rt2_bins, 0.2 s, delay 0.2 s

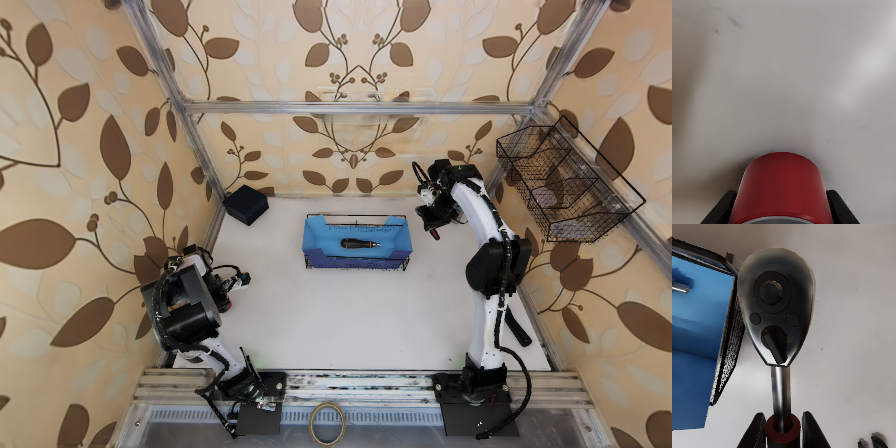R 436 -240 171, 12 3 -99, 28 -96 1, 19. L 235 439 22, 1 1 -100, -86 -51 -1, 48. Camera -134 60 880, 63 1 -77, 1 -100 0

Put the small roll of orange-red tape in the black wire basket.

0 127 145 127 130 127 157 255 127 127 137 128 130 127 172
